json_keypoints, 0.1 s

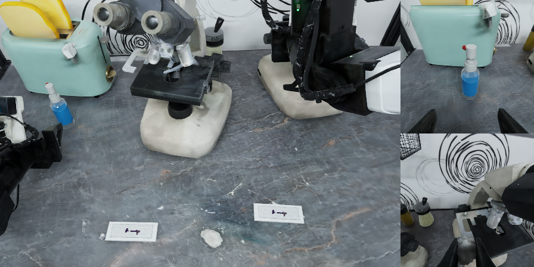R 453 -188 258, 96 -17 -22, -14 -98 12, 23. L 393 327 76, 97 -7 -23, -7 -100 1, 72. Camera -59 3 553, 66 -1 -75, -4 -100 -2
{"right": {"points": [337.3, -168.1, 284.2, 455.9, -167.3, 255.7, 449.7, -209.2, 261.0]}, "left": {"points": [276.4, 335.9, 102.9, 389.6, 281.6, 75.8, 396.2, 373.0, 75.3]}}

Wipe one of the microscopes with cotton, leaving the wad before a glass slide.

{"right": {"points": [370.7, -172.2, 274.7, 487.6, -165.3, 243.3, 485.7, -200.1, 248.4]}, "left": {"points": [276.2, 335.9, 103.0, 389.3, 281.6, 75.8, 396.0, 373.0, 75.2]}}
